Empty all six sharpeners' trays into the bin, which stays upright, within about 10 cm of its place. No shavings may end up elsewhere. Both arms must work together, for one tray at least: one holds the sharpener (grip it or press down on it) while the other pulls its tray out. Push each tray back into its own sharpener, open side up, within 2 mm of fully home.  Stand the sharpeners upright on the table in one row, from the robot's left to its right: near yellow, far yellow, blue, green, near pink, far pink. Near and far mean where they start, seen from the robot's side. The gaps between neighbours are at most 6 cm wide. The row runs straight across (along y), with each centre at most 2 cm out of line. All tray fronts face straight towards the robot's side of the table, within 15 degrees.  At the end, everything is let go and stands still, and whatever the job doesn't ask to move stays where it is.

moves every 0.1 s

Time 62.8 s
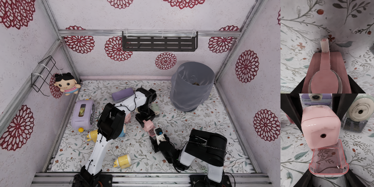C550 R521713349459541581589499546053 L510708366513597479583501555056

L499509500
L499509500
L499509500
L499509499
L499509500
L499509499
R499501497 L499509500
R498502494500502500500 L499509500
R495501492 L499509500
R492501490 L499509499
R496501494 L499509500
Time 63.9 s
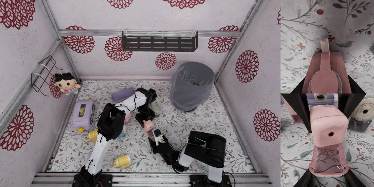C550 R519713347459541581589499546053 L510708366513597479583501555056

R498501497500501500500 L499509500
R498501498 L499509500
R498501498 L499509500
R496500498 L499509500
R494500499499498501500 L499509500
R493499501500494501500 L499509500
R493499503500490501500 L499509500
R494499504500489501500 L499509500
R496500503499489501500 L499509500
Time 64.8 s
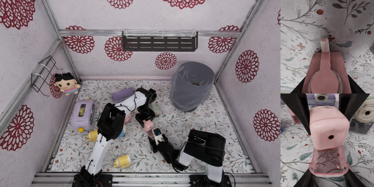C550 R519713349456541580587499549053 L510708366513597479583501555056

R498500502500490500500 L499509499
R500501502500492500500 L499509500
R500501500500493500500 L499509500
R500501498500495500500 L499509499
R500501497500497500500 L499509499
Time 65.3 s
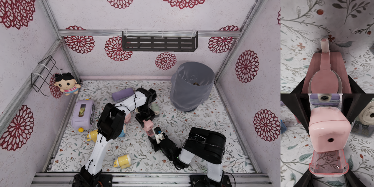C550 R519713350451541577584500554053 L510708366513597479583501555056

R500501497 L499509500
R501501498 L499509499
R501501498 L499509499
R500501498 L499509500
L499509499
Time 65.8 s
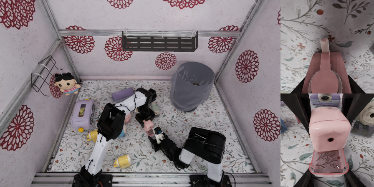C550 R519713350450541576584500555053 L510708366513597479583501555056

L499509499
L499509500
L499509499
L499509499
L499509500
R498500502499493499500 L499509500
R495500505498487498500 L499509499
R492500511498485498500 L499509499
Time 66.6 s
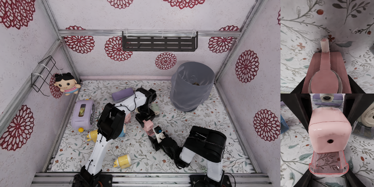C550 R519713352445542573580500560053 L510708366513597479583501555056

R490500515499487498500 L499509500
R488501517499491498500 L499509500
R488501517500495499500 L499509499
R489500515 L499509499
R492500513 L499509499
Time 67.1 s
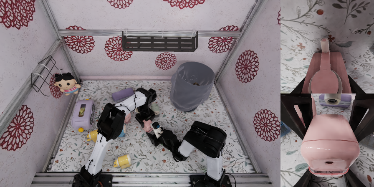C550 R515713357439542567574500567054 L510708366513597479583501555056

R494500509 L499509499
R496500506 L499509499
R496500506 L499509499
R496500506 L499509499
R498500504 L499509499
R500500502 L499509499
R500500502 L499509499
R500500502 L499509499
R500500502500501500521 L499509500
R500500502500501500521 L499509499
